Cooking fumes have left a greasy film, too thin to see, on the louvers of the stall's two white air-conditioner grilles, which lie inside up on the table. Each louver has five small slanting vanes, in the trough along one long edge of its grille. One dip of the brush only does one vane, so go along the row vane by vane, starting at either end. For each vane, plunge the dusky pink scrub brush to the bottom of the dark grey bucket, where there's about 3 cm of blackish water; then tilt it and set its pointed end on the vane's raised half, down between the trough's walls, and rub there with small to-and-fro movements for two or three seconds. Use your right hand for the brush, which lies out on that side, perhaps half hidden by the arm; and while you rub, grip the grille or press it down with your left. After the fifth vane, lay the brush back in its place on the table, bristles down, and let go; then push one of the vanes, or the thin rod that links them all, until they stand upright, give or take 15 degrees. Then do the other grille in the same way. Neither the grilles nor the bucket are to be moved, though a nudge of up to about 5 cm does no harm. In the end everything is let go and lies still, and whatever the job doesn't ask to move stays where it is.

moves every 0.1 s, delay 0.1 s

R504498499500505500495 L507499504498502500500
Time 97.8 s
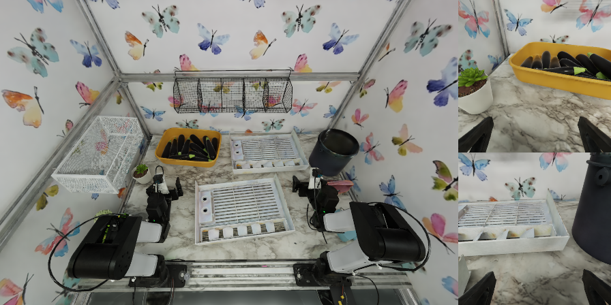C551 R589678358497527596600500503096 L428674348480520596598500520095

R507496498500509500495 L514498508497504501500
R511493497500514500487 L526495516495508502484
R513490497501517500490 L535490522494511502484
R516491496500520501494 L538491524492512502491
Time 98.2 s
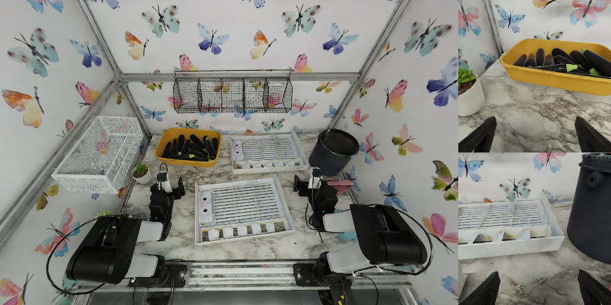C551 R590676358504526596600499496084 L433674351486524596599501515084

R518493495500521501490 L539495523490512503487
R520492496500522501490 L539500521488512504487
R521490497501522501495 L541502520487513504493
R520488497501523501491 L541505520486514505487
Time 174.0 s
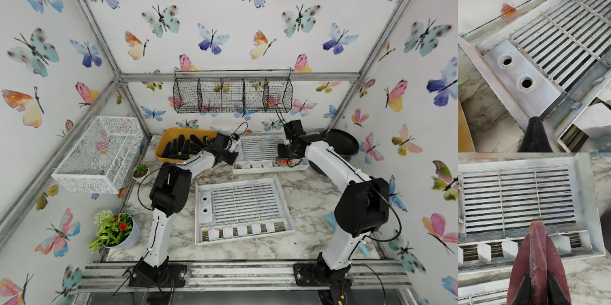C551 R566661379505585552600494499017 L506684394542571557580500440000

R506503496496500498490 L498507496
R503505507496500498490 L498507497
R500506513496500498490 L498507496
R503504505497500498490 L499506496
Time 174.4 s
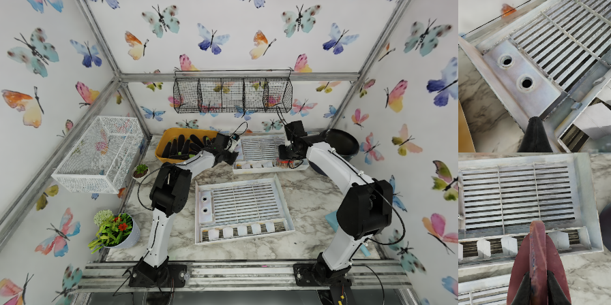C551 R566661379506586551600494499017 L506684394542571556580500440000

R507503494 L499507496
R507492490 L498506497
R505482491497500498490 L498506497
R508462493498501498490 L498506497
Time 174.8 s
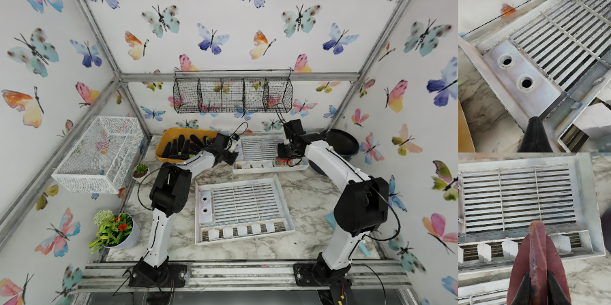C551 R566661379506586551600494499017 L506684394542571556580500440000

R510442495499502499490 L498506497
R524432499504505499490 L498506497
R537436498505508499490 L498506497
R550452494503511499490 L499506496
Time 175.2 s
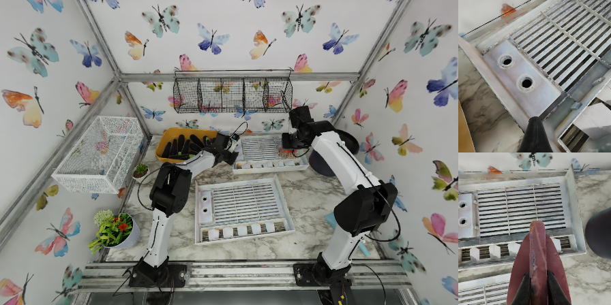C551 R570640381506582557600496496017 L506684394542571556580500440000

R554457492502511499490 L498506497
R548460494504509499490 L498507496
R541462496505507499490 L498507497
R539471499504506499490 L499506496
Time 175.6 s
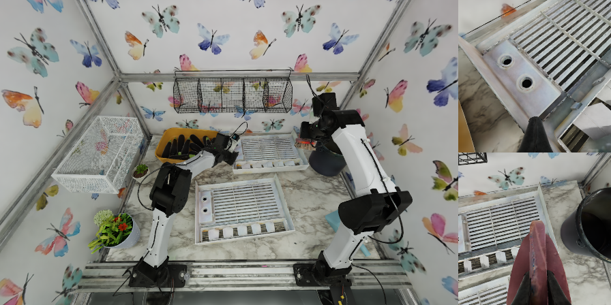C551 R586627381514579560598496482017 L506684394542571556580500440000

R540476500504505499490 L498506496
R543485504504504500490 L498506497
R544493506503503500490 L498506497
R543496509503502500490 L498506497
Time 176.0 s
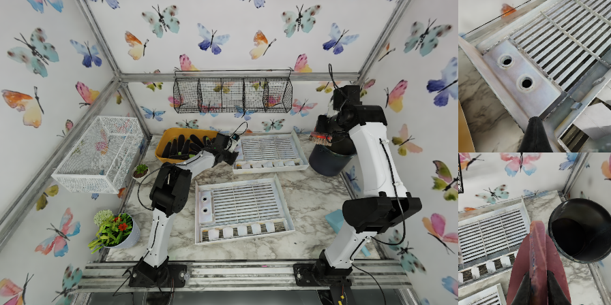C551 R600621380519576561596497474017 L506684394542571556580500440000

R541496512504501500490 L498506496
R541495515506500501490 L498506497
R541495516507499501490 L499507496
R541498518507499501490 L499507496
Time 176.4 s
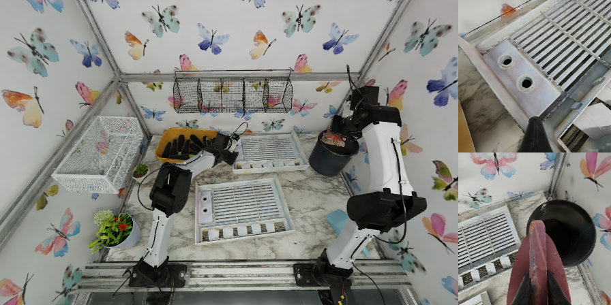C551 R615623381522577560595498468017 L506684394543571556580500440000

R540501520506499500490 L498507496
R535510522504498501490 L498507497
R530517523502498502490 L498507497
R521526522499497503490 L498506497
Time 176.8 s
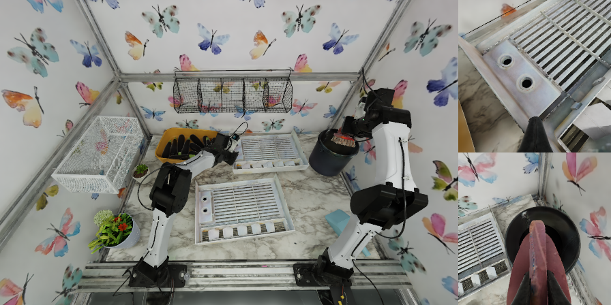C551 R628628384524577559594498465017 L506684394543571556580500440000

R514531521497497503490 L498507497
R509532520496497504490 L498506496
R507533519495497504490 L499506496
R505534518495497504490 L499506496
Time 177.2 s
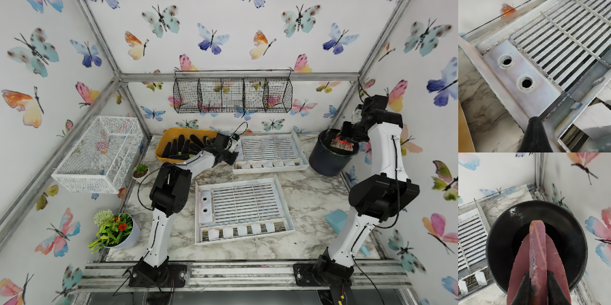C551 R631641389521582552594498465017 L506684394543571556580500440000

R505538514494497504490 L498506497
R504541511493497505490 L498506497
R504542511493498505490 L498506497
R504540510494498504490 L498507497
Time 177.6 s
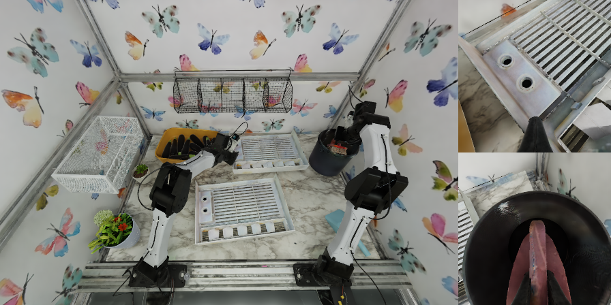C551 R632655393518588545594498466017 L506684394543571556580500440000

R503527508496498503490 L498506497
R503520507498498503490 L498507497
R503517507498498503490 L498506497
R503512507499498502490 L498506497
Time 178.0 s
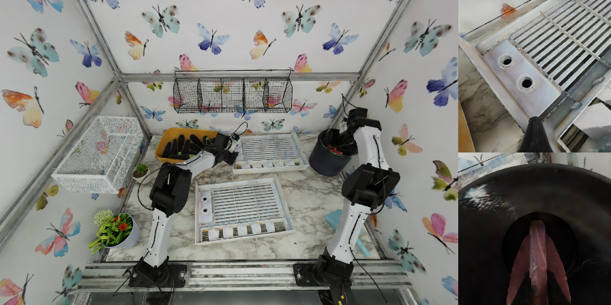C551 R633664394516590539594498466017 L506684394543571556580500440000

R502513506499498502490 L499506496
R501514503498498503490 L499506496
R501511503499498503490 L498506496
R501512503499498503490 L498506497
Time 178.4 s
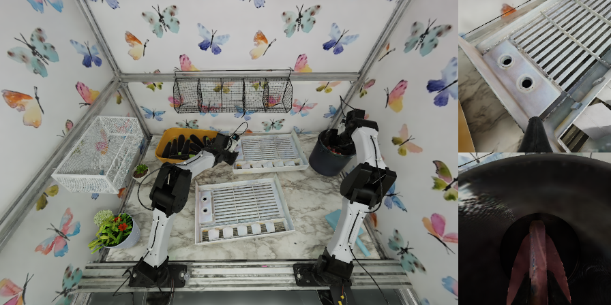C551 R633667395516591538594498466017 L506684394543571556580500440000

R501512503499498503490 L498507497
R501509503 L498507497
R501509502 L498506497
R501509502499498502490 L498506497
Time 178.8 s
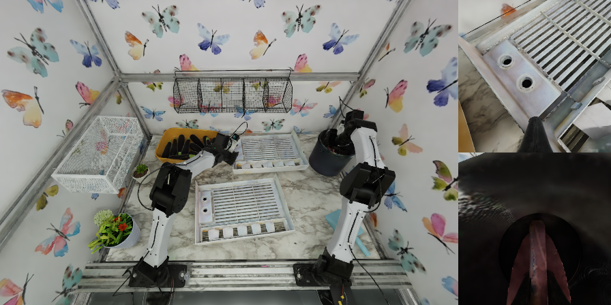C551 R633668396516591538594498466017 L506684394543571556580500440000

R501503500500498502490 L498506496
R500496499 L498506497
R500497499 L499507496
R500497499 L498506497
L498506497
R500502498 L498506497
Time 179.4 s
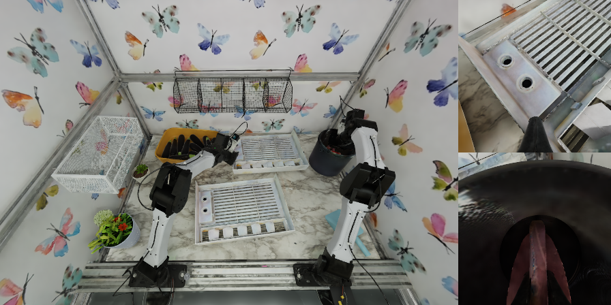C551 R633667396516591539594498466017 L506684394543571556580500440000

R500502498 L499506496
R500502498 L499506496
R500502498 L498507497
R500503498 L498506497
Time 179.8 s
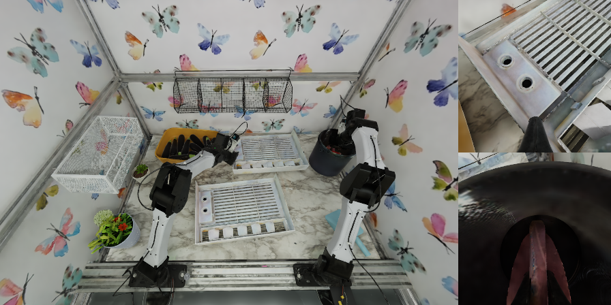C551 R633667396515591539594499467017 L506684394543571556580500440000

R499503499 L498506497
L498506497
L498506497
L498506497
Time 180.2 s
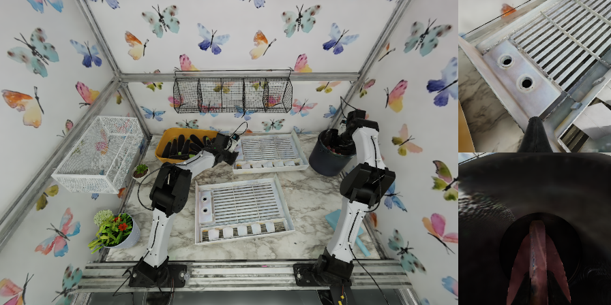C551 R633668395513592538595500467017 L506684394543571556580500440000

L499507496
L499506496
R499491499503500499490 L498507497
R499483498504500499490 L498506497
R498464494507500497490 L498506497
R497443490510500496490 L499506496
R495421486515500494490 L498507497
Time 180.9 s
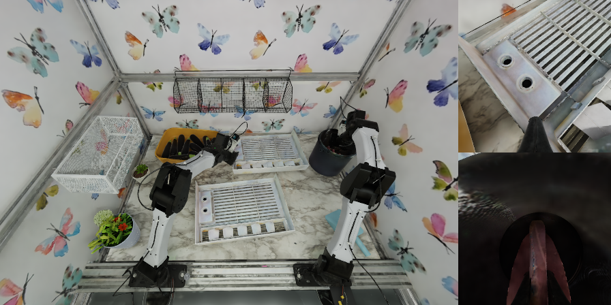C551 R633666395513591539595500468017 L506684394543571556580500440000

R496429489514500495490 L498506497
R496426487515501495490 L498506497
R494428486516500494490 L498507496
R491425483517500494490 L498506497
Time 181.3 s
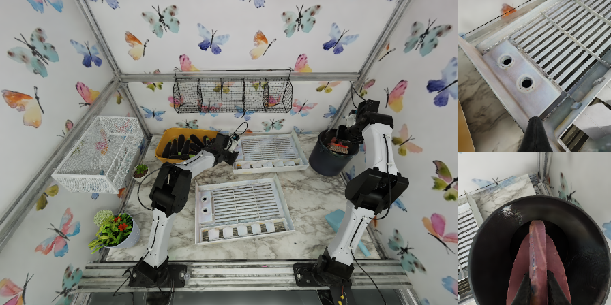C551 R632646392517585551595500467017 L506684394543571556580500440000

R482426481516499494490 L498507497
R477428483516499493490 L498506496
R466445486512497495490 L499506496
R460462488507497496490 L499506496
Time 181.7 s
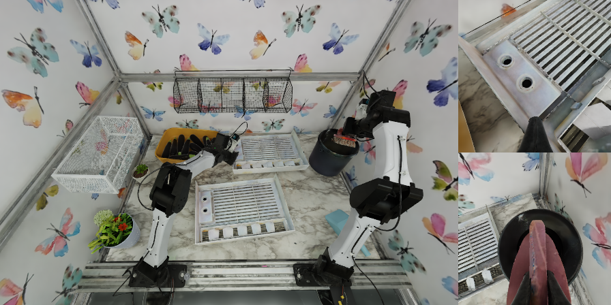C551 R626626386520576561595499470017 L506684394543571556580500440000

R457478490502497497490 L498506497
R457485489500498498490 L498506497
R458488487499499499490 L498506497
R459487485499500499490 L498507497
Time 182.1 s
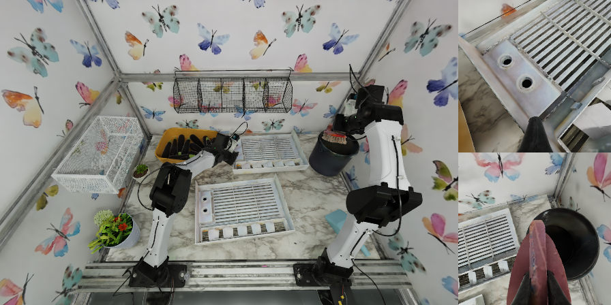C551 R613624385516577562597498477017 L506684394543571556580500440000

R460487485499500498490 L498506497
R462493485499499498490 L498507497
R464498487499499498490 L499506496
R471507488499498498490 L498506496
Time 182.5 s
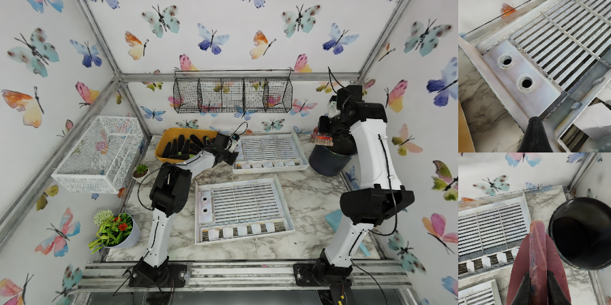C551 R596626382512581557599496485017 L506684394543571556580500440000

R476516491498498498490 L498506497
R482524495499498498490 L498507497
R486526501501498498490 L498506496
R487525504502497498490 L499506496
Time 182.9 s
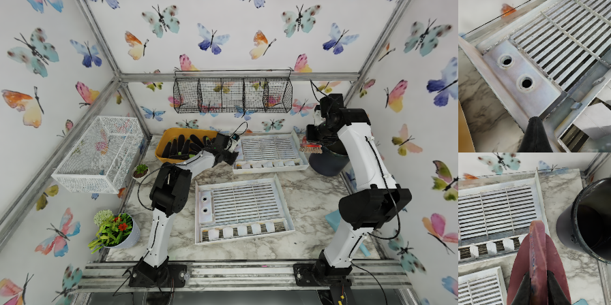C551 R588636379509586550599495491017 L506684394543571556580500440000

R489522505504497498490 L498506497
R490517506505497498490 L498506497
R491514505505497498490 L498507497
R492508505506497498490 L499506496
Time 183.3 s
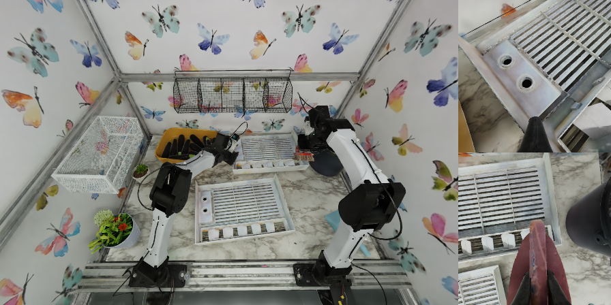C551 R585650379508589545600494495017 L506684394543571556580500440000

R493502505506497499490 L499506496
R496501503506498499490 L498506497
R497498503506499499490 L498506497
R497500501506499499490 L498506497
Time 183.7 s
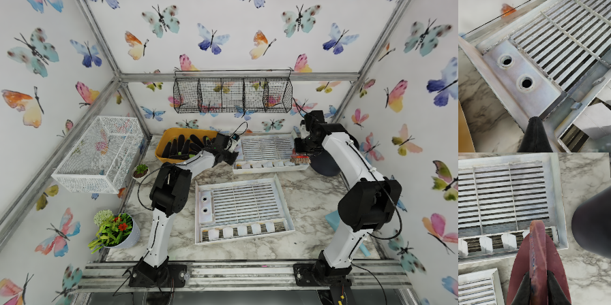C551 R583656380507589545600493497017 L506684394543571556580500440000

R497498501505499499490 L498506497
R497497501505499499490 L498506497
R498495501506499499490 L498506497
R498498500505499499490 L498507496
